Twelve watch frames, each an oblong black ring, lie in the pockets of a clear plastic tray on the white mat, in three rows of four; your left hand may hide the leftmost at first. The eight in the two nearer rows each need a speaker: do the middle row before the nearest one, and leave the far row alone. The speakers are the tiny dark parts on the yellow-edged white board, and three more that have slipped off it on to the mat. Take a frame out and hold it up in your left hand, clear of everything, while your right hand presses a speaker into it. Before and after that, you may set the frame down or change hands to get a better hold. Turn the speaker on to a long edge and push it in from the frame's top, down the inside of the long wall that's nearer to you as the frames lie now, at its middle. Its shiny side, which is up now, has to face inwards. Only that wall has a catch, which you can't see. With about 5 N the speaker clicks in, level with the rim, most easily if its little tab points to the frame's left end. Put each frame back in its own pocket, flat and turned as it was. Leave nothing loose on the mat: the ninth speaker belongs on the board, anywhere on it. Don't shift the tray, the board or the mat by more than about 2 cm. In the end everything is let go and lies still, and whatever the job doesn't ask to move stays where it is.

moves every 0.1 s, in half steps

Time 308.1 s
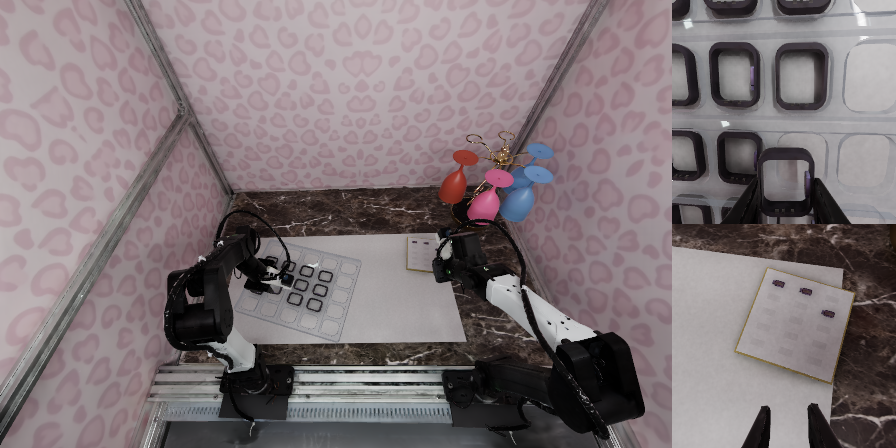C553 R572696358490581557598500518027 L441710348526597497471505405037

L501500494
hold
hold
hold
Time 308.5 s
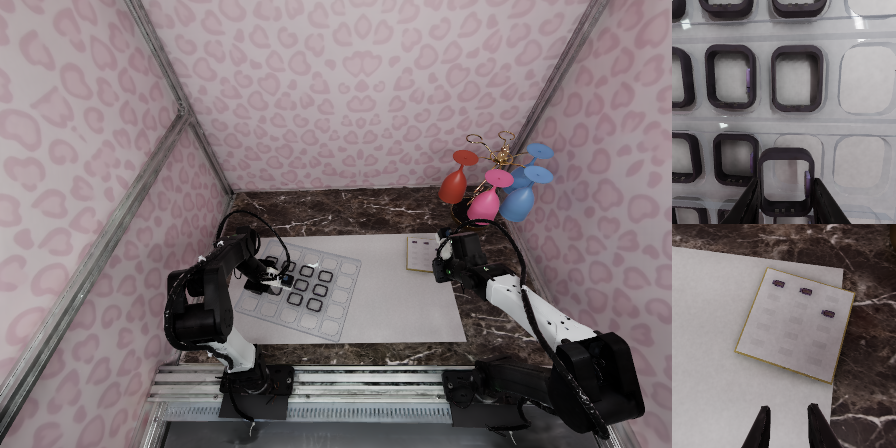C553 R572696358490581557598500518027 L441711347526596496471504404037

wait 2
L498502500
L496506499498498500490
L496510499
L498512498496498499490
L498514498494498499490
L498514500
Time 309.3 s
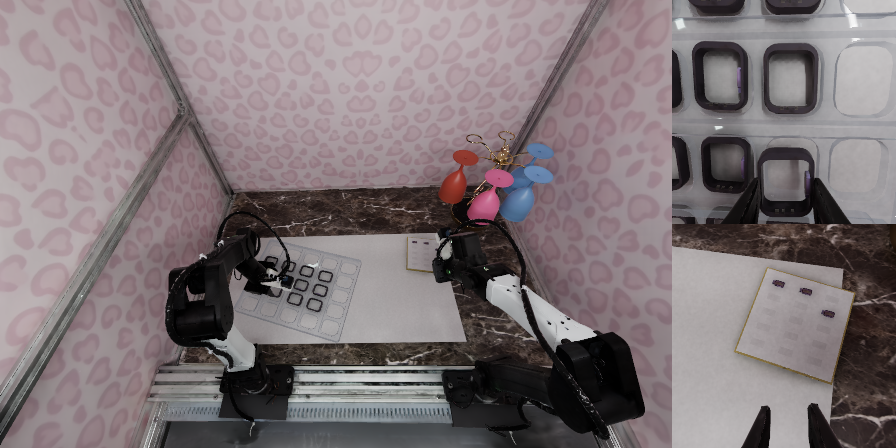C553 R572696358490581557598500518027 L441713346527596493471501404037

L498512500496500501490
L500508500498500500490
L500510500496500501507
L500510500
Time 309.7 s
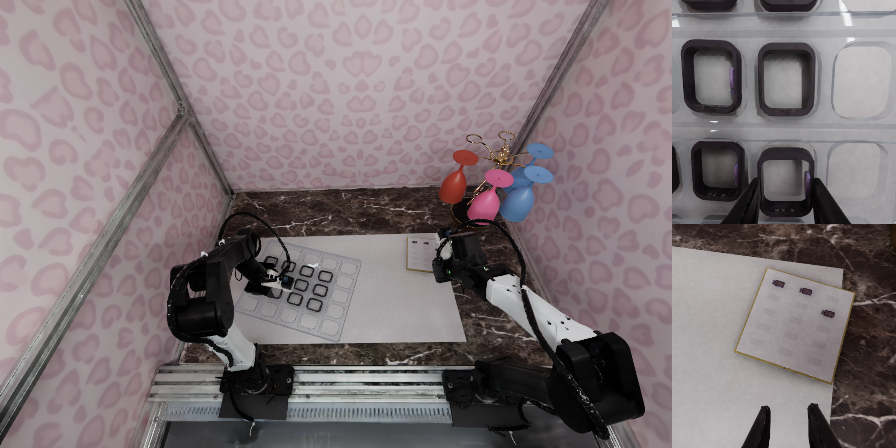C553 R572696358490581557598500518027 L441714345527596490471498404037

L500510500496500501500
L500510500
L498508502
L498504502
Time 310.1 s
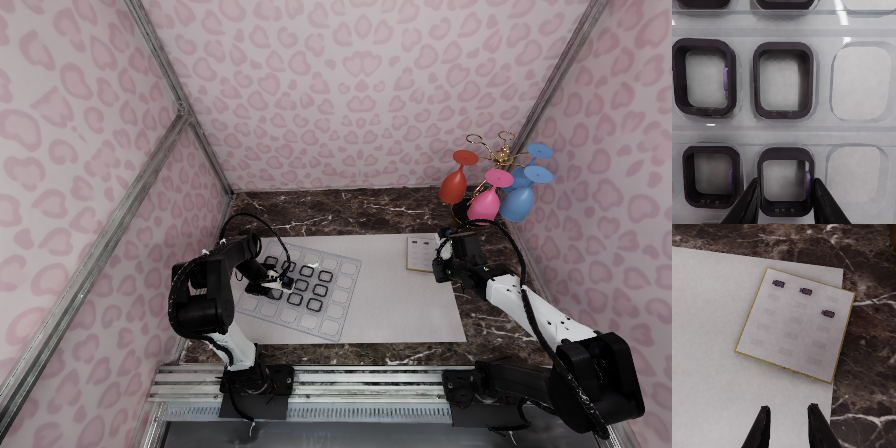C553 R572696358490581557598500518027 L441715345527596489471497404037

L499504504
L499504504
L499504504
L498504502
L499502504
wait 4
